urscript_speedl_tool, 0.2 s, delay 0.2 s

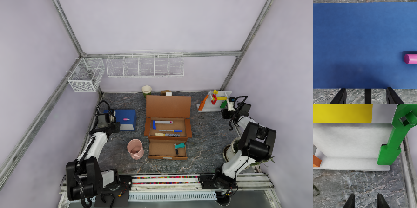R 502 782 567, -6 62 78, 100 2 6, 28. L -293 779 446, -1 77 63, 100 1 0, 50. Camera 888, -1 77 63, 100 1 0

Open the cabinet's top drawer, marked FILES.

speedl(in_tool([-0.043, -0.117, -0.068, 0.14, -0.30, -0.16]), a=5) # right
rq_move(182) # right
speedl(in_tool([-0.004, 0.000, 0.008, 0.01, -0.02, -0.03]), a=5) # left
rq_move(117) # left
